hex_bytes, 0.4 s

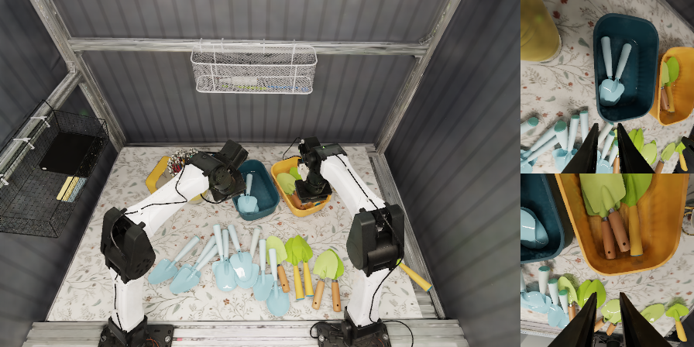R 160 760 485, -4 100 8, 98 2 20, 33. L -85 735 500, 14 93 35, 91 -26 32, 27. Camera 893, 0 79 62, 100 0 0

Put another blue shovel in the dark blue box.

2778538977CA72FB4AA583295E46C98A17BC853B7F
